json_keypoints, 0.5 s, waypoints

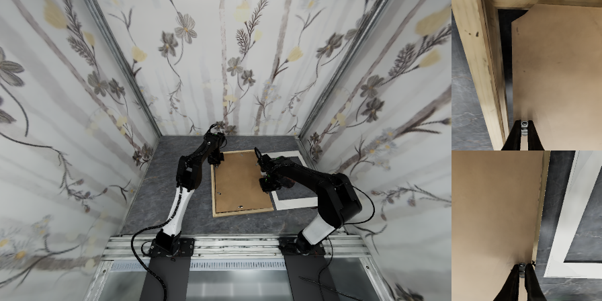R 258 -184 57, -9 -4 -100, 12 -99 3, 8. L 446 110 33, -6 -4 -100, 12 -99 3, 8. Camera -55 61 802, 63 -1 -77, -1 -100 1
{"right": {"points": [267.8, -179.4, 176.8, 255.8, -169.7, 57.0, 259.3, -197.6, 57.7]}, "left": {"points": [453.5, 114.8, 152.5, 447.6, 96.5, 33.2, 444.2, 124.5, 32.4]}}

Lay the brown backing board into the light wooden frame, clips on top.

{"right": {"points": [278.0, -167.9, 172.0, 268.6, -160.7, 52.2, 271.1, -180.5, 52.5]}, "left": {"points": [464.5, 126.3, 154.4, 460.4, 113.3, 34.8, 458.0, 133.1, 34.3]}}
